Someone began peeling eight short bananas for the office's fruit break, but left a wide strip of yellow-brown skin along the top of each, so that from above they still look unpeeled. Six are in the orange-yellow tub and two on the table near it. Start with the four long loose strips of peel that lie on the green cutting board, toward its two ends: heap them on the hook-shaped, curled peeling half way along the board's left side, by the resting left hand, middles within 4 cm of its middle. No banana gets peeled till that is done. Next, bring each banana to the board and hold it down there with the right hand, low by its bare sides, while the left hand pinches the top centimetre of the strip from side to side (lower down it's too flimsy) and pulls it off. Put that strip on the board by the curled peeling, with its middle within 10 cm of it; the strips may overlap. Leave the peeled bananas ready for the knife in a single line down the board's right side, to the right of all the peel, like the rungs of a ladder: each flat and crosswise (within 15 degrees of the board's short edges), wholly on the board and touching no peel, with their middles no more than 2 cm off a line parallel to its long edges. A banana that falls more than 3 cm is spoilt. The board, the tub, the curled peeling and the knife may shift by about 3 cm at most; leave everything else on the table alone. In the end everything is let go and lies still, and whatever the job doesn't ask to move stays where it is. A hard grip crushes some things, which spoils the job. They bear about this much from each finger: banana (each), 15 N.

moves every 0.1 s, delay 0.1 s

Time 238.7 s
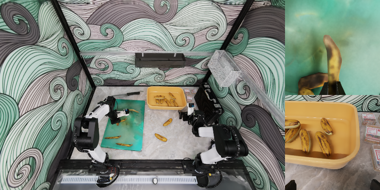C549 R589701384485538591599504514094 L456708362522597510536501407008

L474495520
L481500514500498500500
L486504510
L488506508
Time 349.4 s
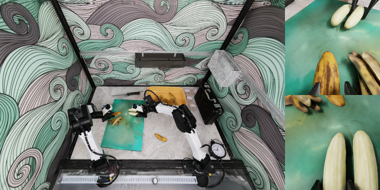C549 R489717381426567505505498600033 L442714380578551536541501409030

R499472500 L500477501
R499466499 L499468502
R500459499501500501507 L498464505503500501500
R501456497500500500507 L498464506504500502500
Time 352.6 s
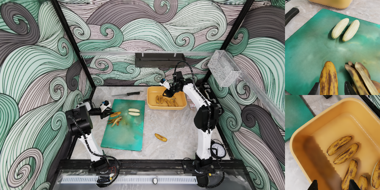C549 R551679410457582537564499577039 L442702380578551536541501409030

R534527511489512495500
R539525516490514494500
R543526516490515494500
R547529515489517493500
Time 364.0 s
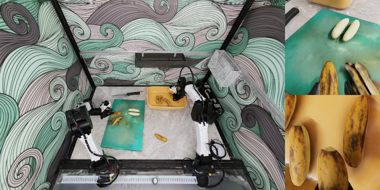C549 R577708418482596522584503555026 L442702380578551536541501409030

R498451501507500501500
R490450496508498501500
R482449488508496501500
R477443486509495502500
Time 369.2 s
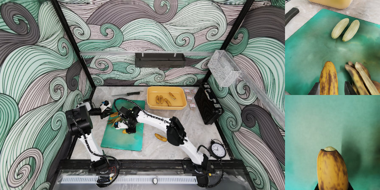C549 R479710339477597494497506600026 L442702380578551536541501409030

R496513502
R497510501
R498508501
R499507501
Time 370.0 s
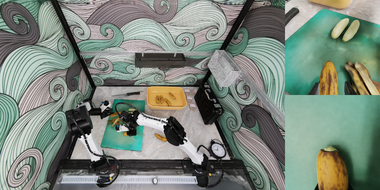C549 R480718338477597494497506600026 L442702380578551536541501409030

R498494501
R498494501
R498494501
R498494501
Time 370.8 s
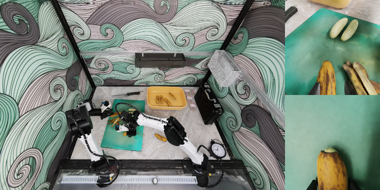C549 R479718338475597494496505600042 L443703378579551534541498409030

R500480501 L514475476503505500500
R501481500500501506500 L517478472504506500500
R504484498500502511500 L520485467503507500500
R504486498500502512500 L519490468502507499500
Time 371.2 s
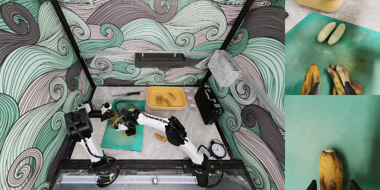C549 R479714337471596494495505600042 L448699369580551531537498407030

R498483504501503517500 L520490467503507499500
R494485507502504521500 L519491466504507500500
R497491505501503518500 L518493468503507499500
R498492505501504520500 L519493467504507499500
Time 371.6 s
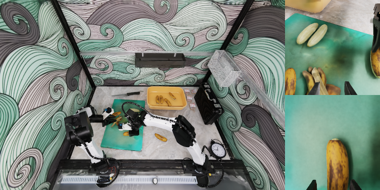C549 R482711337458590494496504600042 L453699358583550526531497405030

R496492506502504523500 L520495466504507499500
R498493505502504520500 L518495469504506499500
R497491507502504523500 L517496474504506500500
R495489508503504527500 L516499478504506500500
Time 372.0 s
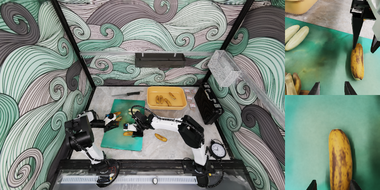C549 R485712337443582496498503600042 L458700349584549522526498403030

R498494506502503524500 L517504479503506499500
R495495508502503521500 L515506483504505499500
R488490509502502516500 L509503492505504500500
R488492507502502511500 L508502496506503500500
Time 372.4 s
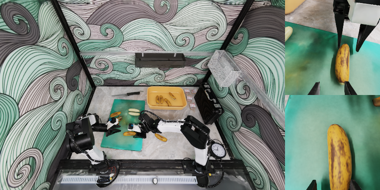C549 R487714337429571498500503600042 L463703342586548516521495402030

R490495506501502507500 L507502498507503501500
R494502504500502504500 L508503496506503500500
R498507502 L507501498505502500500
R499510502 L506500500505501500500
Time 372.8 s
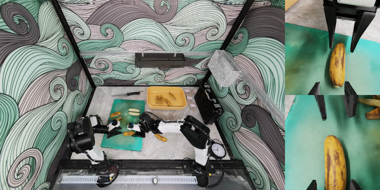C549 R485712338425566500500500600042 L465705340586548515519497402030

R500513501 L506501500505501500500
R500515501 L506501499504501500500
R501519501 L506501499504501500500
R501519501498502498500 L504499501503501500500
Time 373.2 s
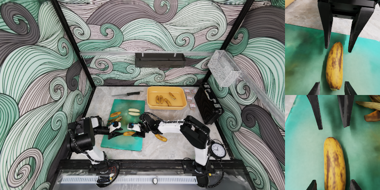C549 R484712338424565500500499600042 L467707339587548514517498401030

R501518501497502498500 L503497502503501500500
R501517500497502498500 L501495503503500500500
R501515501497502498500 L501495503
R502516501497502498500 L501495502
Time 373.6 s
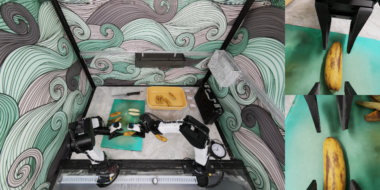C549 R484713338423564500500499600042 L467708339586548514517499401030

R502516500497502497500 L501495502
R502514500497501497500 L501495502
R502508500 L501497501
R501502501 L501498501
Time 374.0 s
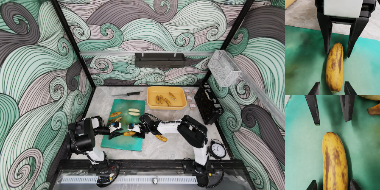C549 R484717338425566499501502600042 L467707339586548515517501401030

hold
hold
hold
R500500501500500500495
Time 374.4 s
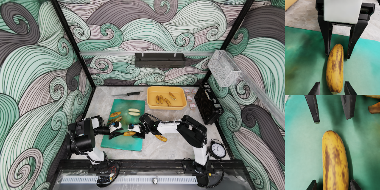C549 R485717338425566500501502600042 L467707339587548515517501401030

R500500500500500500495
R500500500500500500495
R500500500500500500495
R499500500500500500495
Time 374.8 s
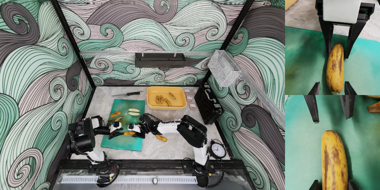C549 R485717338425566500501502600034 L467706339587548515517501401030

R500500500500500500495
R500500500500500500495
R500500500500500500495
R500500500500500500495
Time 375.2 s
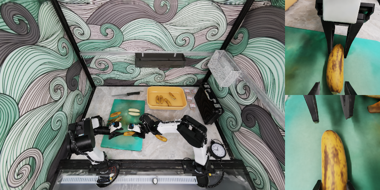C549 R485717338425566500501502600027 L467706339587548515517501401030

R499500500500500500495
R499500500500500500495
hold
hold
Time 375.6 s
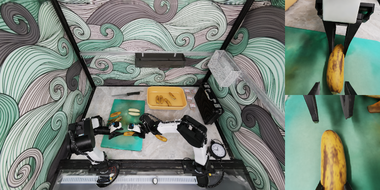C549 R485717338425566500501502600023 L467706339587548515517501401030

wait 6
R500500500 L507502499501503499500
R500501500 L514503499502505498500
L518504499503507498500
L517506499502506497500
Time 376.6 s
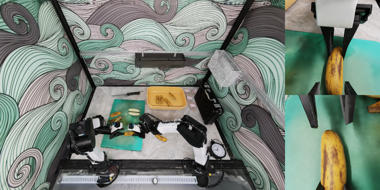C549 R484717338425566500501502600023 L471707339588547512511504401030

L513506500501504497500
L509509500500502498500
L506511500
L504511500
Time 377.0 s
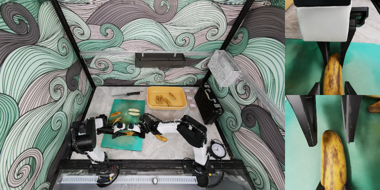C549 R485717338425566500501502600023 L474708339589546509507507400030

L503512501
L503512501
L503512500
L502509499
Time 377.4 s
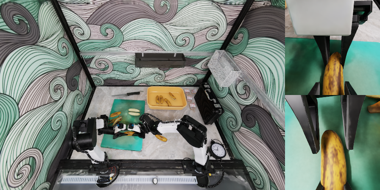C549 R484717338425566500501502600023 L475710339589546509507507400030

L501507499
L501505500498500499495
L501505499497500499495
L501505498497500499495
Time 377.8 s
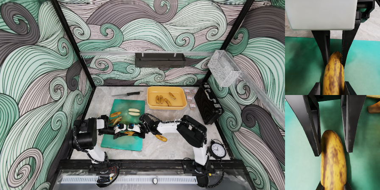C549 R484717338425566500501502600023 L476711339589546510507507401026

L500504499497500499495
L500503499498500499495
L500501500499500499495
L500500500500500500495
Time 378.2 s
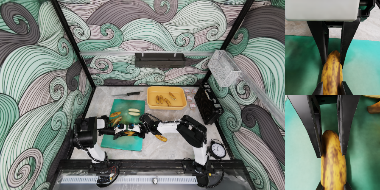C549 R484717338425566500501502600023 L476712339589545508507504400021

L500499501500500500495
L500500501500500500495
L500500500500500500495
L500500500500500500495
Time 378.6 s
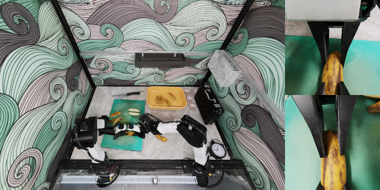C549 R484717338425566500501502600023 L476712339589545509507505400016

L500500500500500500495
L500500500500500500495
L500500500500500500508
hold
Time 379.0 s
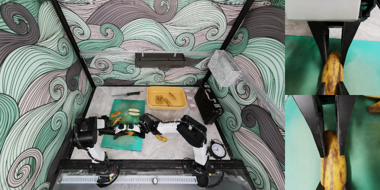C549 R484717338425566500501502600023 L476712339589545509507505400015

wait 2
R501502500 L499497499
R501503500 L499493499
R501503500 L499490499
R501502500 L499487499
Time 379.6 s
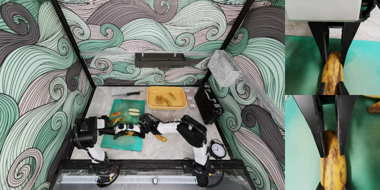C549 R484717338425566500501502600023 L476712339589545508507504400015

R501503499 L496484498
R501503499 L493482498
R501502499 L484483497501495502500
R501502500 L477483497501490504500
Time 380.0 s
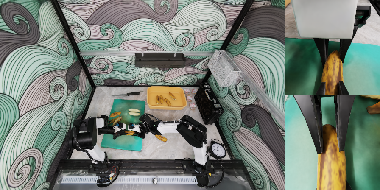C549 R484717338424565500501501600023 L474708339589545509508503400015

R501495499 L473483499501488506500
R501488499 L473487499499488507500
R501483501 L474491509496491506500
R502478504 L475491521495492506500
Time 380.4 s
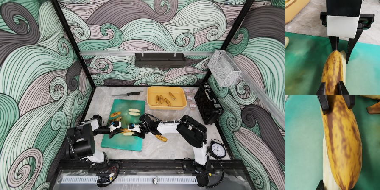C549 R484717338425566500501502600023 L466702341586546522522506403015

R502475504 L478491526496495505500
R503475517500501500500 L477496529496495505500
R504474530500502502500 L476502529494494504500
R503474537501502503500 L476504529494494504500
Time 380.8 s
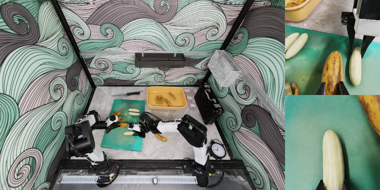C549 R486716342427569500504504600023 L460699351584548527527506404015

R501476541501501504500 L476504530495494504500
R500482539500500503500 L476503530496494504500
R500485539499499503500 L475504532496494504500
R499485527500498503500 L481504522496495504500
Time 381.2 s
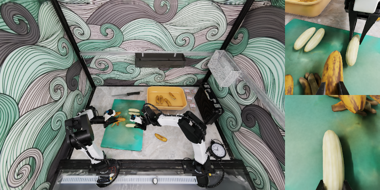C549 R488714357427568504510504599023 L453698362582549530532504405015

R499483528500498504500 L480505524496495504500
R499483530500498504500 L478506527495494504500
R497482532500498504500 L476507531496493504500
R498486527500498504500 L477514527496494504500
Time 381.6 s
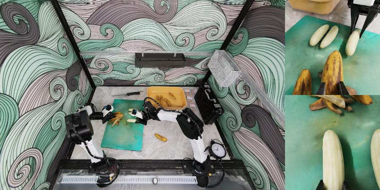C549 R490714367427568506513506599023 L448699371580550533537502407015

R499490518500498503500 L481520520497495504500
R496491507500496503500 L485519515498496505500
R494492503501496504500 L488521510499497505500
R492490501502496504500 L490519507500498505500
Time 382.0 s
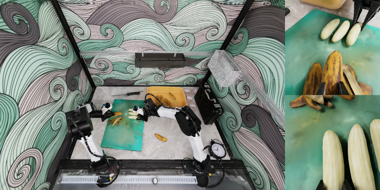C549 R492716372428569506515507599023 L445703375579551534540499408015

R492489502502496505500 L491521506500498505500
R492490502502496505500 L492520504500499505500
R493492502502497504500 L493518502500499504500
R493493501502497504500 L493518500500499504500
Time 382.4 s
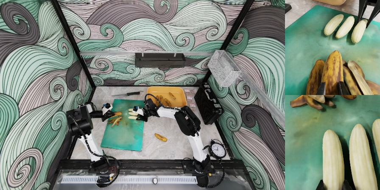C549 R491717372427568505514507599023 L445707377579551535540500408015

R494494501502497503500 L494518499499499504500
R494496501502497503500 L494518499499499504500
R495498500502497503500 L494518499499499504500
R496498500501498503500 L494517499499499504500
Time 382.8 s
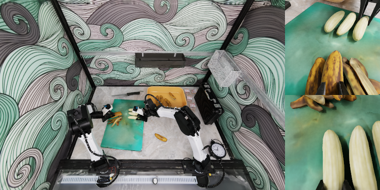C549 R490717372426567505513507599023 L445710377579551535540500408015

R497498500501498502500 L494514498499499504500
R498498499 L494511498499499504500
R498498499 L494509498499499504500
R498498499 L495509498499499504500
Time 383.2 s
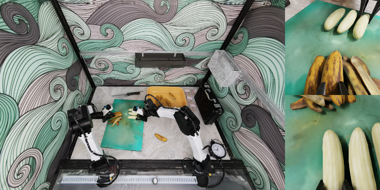C549 R490717373426567505513506599023 L445711377579551535540501408015

R498498499 L495509498499499504500
R498498499 L495507498499499503500
R498498499 L496505500
R498498499 L498503500
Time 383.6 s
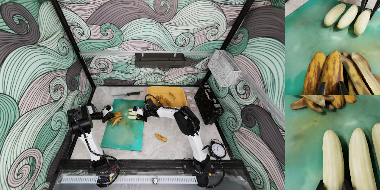C549 R490717373426567505512506599023 L443713377577554535541501409015

R499498499
R499498499
R499498499
R499498499
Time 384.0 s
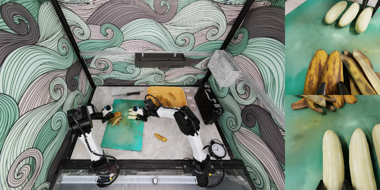C549 R490717373425566505512506599023 L443713377576554535541502409015

R499498500
hold
hold
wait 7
R499499500500500500511 L500499500500500500515
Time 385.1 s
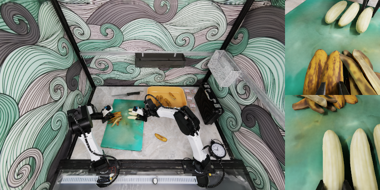C549 R490717372425566504511506599023 L443713377576554535541501409015

R499499501501500500511 L500499500500500500515
R499499501500500500507 L500499500500500500510
hold
hold
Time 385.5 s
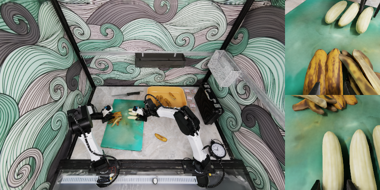C549 R489716373425566504511506599033 L443713377576554535541501409029

hold
R501492499 L500493500
R501483500 L500486500
R501473501 L500477500
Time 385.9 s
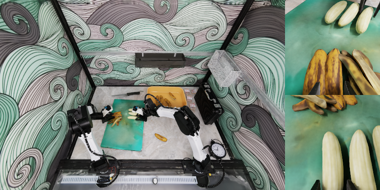C549 R490716372426567504511507599033 L443713376577554534541500409029

R500462502 L499468502
R500451502502500502507 L498464504503500501500
R501440501503500502507 L498464505504500501500
R501437501503500503500 L499470504503500501500
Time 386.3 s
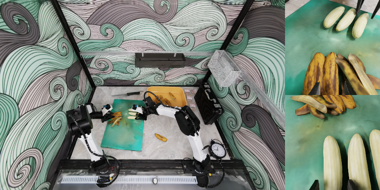C549 R489710373427568503511509599039 L443708376577554534541499409029

R505435504503500502500 L499477503
R510438505 L499482503
R513446504 L498484503504500501500
R525455509500507496500 L498484504504500501500
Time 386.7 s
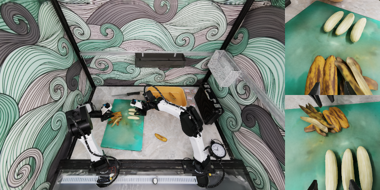C549 R488694375425566504511507599039 L443706376577554533541497409029

R534463514500514493500 L498484504504500502500
R541473520501518490500 L499484505505500502500
R545479525502521489500 L498486505505500502500
R541482524502519490500 L498492503503500501500
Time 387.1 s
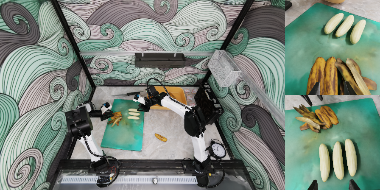C549 R497689381432572511523507597039 L443703376576554535541500409029

R542484525502520490500 L499498502
R542483527503520490500
R539482525504518491500
R541482526504519491500
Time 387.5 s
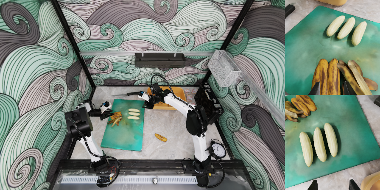C549 R508689388442579521539504592039 L443702377576554535541501409029

R543483527503520490500
R540484524503519491500
R542486526503519490500
R544493525501520489500
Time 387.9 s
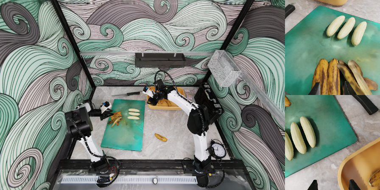C549 R518686396452582531553499585039 L443702377576554535541501409029

R541496523501518489500
R543501525500520489500
R545505525499520488500
R542505523499519489500
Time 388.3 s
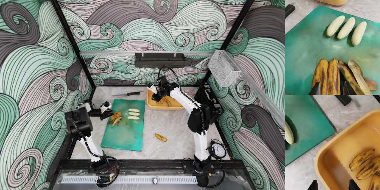C549 R528684404465585538565493575039 L443702377576554535541501409029

R544503524499520488500
R546502523499521487500
R542501521499519488500
R545508519499521487500
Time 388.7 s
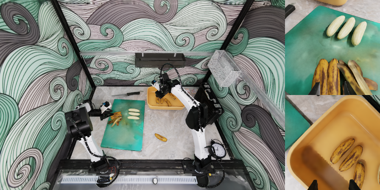C549 R538684412478588543576487564039 L443702377576554535541501409029

R548513518498523486500
R538512513498519488500
R536520510496514490500
R534527506493509491500
